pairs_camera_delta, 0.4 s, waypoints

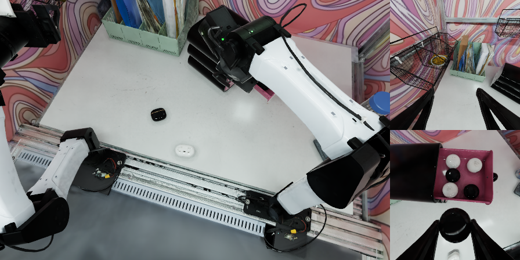R 132 -154 578, 30 -12 95, 76 63 -16, 50. L -331 -249 440, 4 -78 63, 100 3 -1, 72. Camera 696, 0 -39 -92

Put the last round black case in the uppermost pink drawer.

R: position x=+103 y=-51 z=+40 rotation rx=-11.5 ry=+7.3 rz=+7.6 grip=-24 | L: position x=+0 y=+0 z=+0 rotation rx=-0.1 ry=+0.0 rz=-0.1
